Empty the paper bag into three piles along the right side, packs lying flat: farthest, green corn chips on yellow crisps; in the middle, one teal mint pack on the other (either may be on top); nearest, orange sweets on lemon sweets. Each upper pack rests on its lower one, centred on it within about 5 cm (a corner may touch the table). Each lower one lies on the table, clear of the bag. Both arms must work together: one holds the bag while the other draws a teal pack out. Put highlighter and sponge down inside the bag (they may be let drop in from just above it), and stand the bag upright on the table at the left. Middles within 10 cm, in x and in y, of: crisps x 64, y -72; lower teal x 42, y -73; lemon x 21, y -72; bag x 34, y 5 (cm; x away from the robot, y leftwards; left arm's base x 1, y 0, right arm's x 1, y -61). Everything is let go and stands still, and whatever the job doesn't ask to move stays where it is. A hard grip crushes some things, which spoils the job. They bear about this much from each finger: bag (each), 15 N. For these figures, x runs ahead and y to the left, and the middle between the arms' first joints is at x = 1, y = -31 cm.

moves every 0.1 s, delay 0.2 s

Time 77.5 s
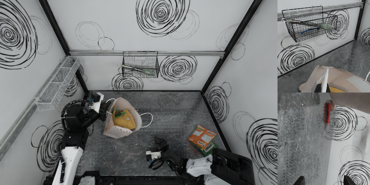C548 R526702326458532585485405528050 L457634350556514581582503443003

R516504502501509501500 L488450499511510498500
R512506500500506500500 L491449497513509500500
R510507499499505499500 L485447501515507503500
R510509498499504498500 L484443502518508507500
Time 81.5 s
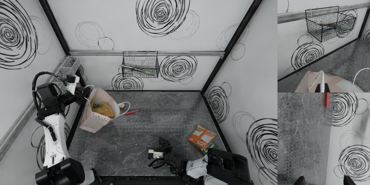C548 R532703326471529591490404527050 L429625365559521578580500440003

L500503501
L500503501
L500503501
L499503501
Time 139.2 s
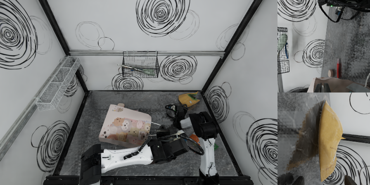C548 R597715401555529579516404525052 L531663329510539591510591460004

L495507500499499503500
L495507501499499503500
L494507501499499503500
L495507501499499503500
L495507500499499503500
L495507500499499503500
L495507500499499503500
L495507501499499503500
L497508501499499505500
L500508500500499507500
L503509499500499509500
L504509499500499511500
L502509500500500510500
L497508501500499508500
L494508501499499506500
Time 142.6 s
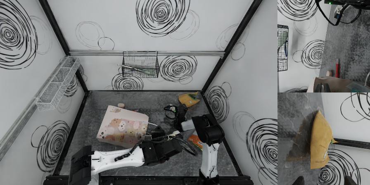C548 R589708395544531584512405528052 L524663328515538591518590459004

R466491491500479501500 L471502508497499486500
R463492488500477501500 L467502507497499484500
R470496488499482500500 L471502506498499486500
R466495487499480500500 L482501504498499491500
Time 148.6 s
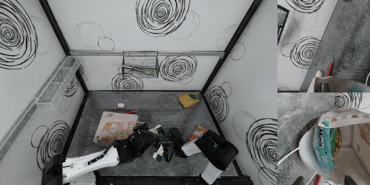C548 R511704323406530515470405502052 L508664332525539589539580454004

R487506501507500499500 L496499501
R474514501514501498500 L496499501
R474514502514502498500 L497499500
R470509509516504500500 L497499499
R468499516518505502500 L497499500
R472496518516505503500 L497499500
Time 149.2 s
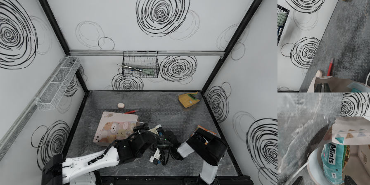C548 R506711319407534513465406496052 L508664332525539589539580454004

R473495515511504503500 L497499500
R477494514507504503500 L497499500
R477495514505504502500 L497499500
R482495511504503502500 L497499500
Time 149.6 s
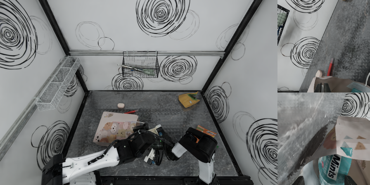C548 R498713322407533518465407487052 L508664332525539589539580454004

R481495510504503502500 L497500500
R479496509503502502500 L497500500
R477496508503502502500 L497500501
R477498506502501502500 L498500500
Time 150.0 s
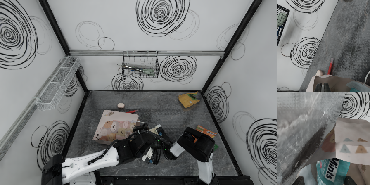C548 R495713324407532520465407485052 L507664332525538589539580454004

R480501503
R489504504
R493506503498502499495
R494506502498502499495
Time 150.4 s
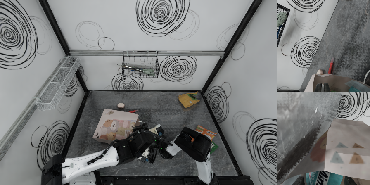C548 R489711325406529521467407482052 L507664332525538589539580455004

R494505502498502499494
R493504501499501500494
R493503501499501500494
R493502501499501500494
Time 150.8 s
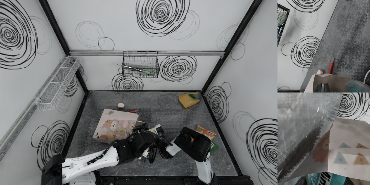C548 R489712326407530522466408482045 L507664332525538589539580454004

R493501500499501500494
R495501499499500500494
R497501499499500501494
R498501499499499500494
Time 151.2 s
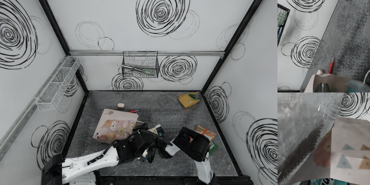C548 R488712326407530523466408483036 L507664332525538589539580455004

R499501499500499500494
R500501499500499500494
R500501500500500500494
R500502500500500500494
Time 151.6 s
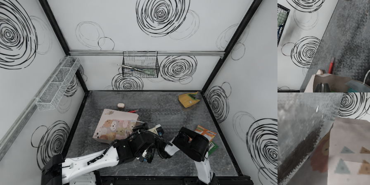C548 R487712326407530523466407484028 L507664332525538589539580455004

R501503500500500499494
R501503500500500499494
R501504500499500499494
R502505500499500498494
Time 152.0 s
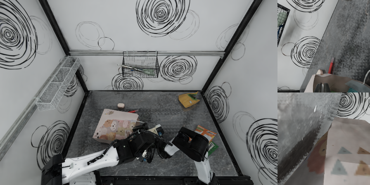C548 R486711326407529522467407483019 L507664332525538589539580455004

R502505500499500498494
R502506500499501498495
R502506500499501498495
R502506500499501498495
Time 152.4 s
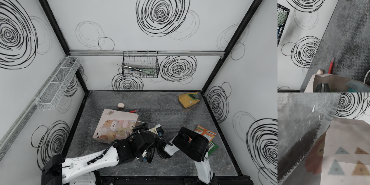C548 R486711326407528522468407482013 L507664332525538589539580455004

R502505500499501498495
R502505500499501498507
R502505500
R502505500
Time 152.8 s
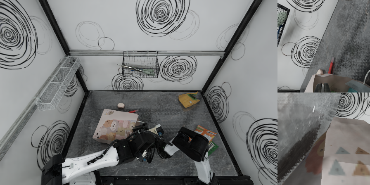C548 R486711326407528522468407483011 L507664332525538589539580455004

R502505499
R502504499
R502504499
R502504499
R502504499
R501503500
R501503500
R501503499
R501503500
R501502500
R501502499
R501502500
R501502500
R501502500
R501502500
R508498500499500498500
R515494499499501497500
R522492499499501496500
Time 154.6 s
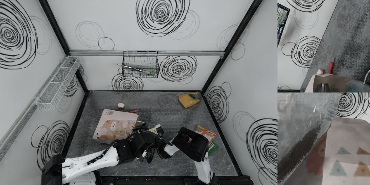C548 R486711326407529522467407483012 L507664332524538589539580455004

R522487499500501497500
R520487501
R514490503
R511490503501500500500
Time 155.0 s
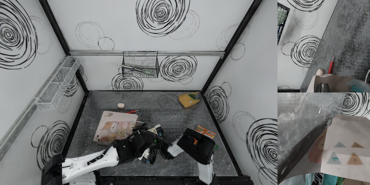C548 R491711324409534523462409485012 L507664332524539589539580455004

R511489503
R513489502500501500500
R513489502
R512489502
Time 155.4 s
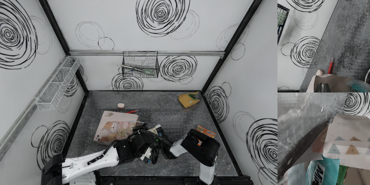C548 R494710324410536523460409485011 L507664332525539589539580454004

R511488503501501501500 L499499501
R509487504 L499499501
R506486505502501503500
R503486506502500504500
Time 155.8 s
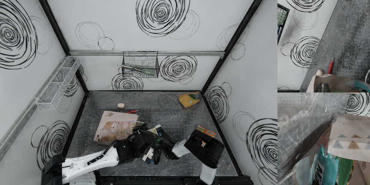C548 R498711323411539523458410487011 L507664332525539589539580454004

R502485506503500504500
R501485506503500504500 L499499501
R501485506503501504500
R501485506503501504500
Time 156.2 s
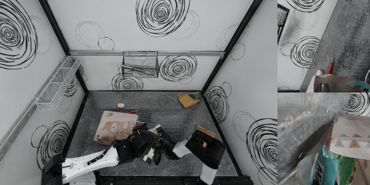C548 R499711323411540523457411488011 L507664332525539589539580454004

R499486506503501504500
R498487505503500504500
R497488505504500504500
R496488505504500504500
